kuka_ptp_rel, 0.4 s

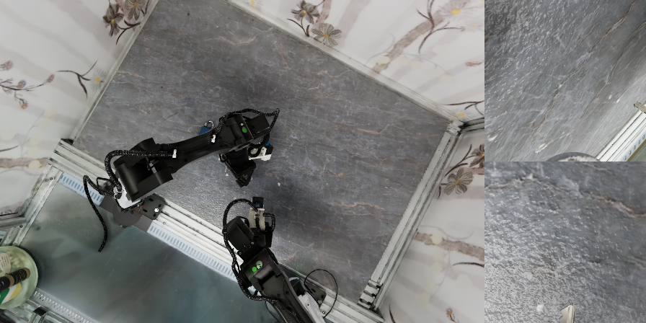R joints 68 78 45 -43 13 43, 128 -78 66, 29 12 -95, 40 -91 1, 15. L joints -33 121 86 -67 45 -3, 227 16 69, -51 -48 -71, -26 -70 66, 31. Camera 234 31 920, 5 2 -100, 48 -87 1

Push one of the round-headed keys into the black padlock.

R: PTP_REL {A1 -3.45, A2 -17.70, A3 5.64, A4 -9.04, A5 -9.02, A6 -0.94}
R: GRIP(0.0)
L: PTP_REL {A1 5.90, A2 -13.06, A3 -0.52, A4 -5.55, A5 9.07, A6 1.86}
L: GRIP(18.9)
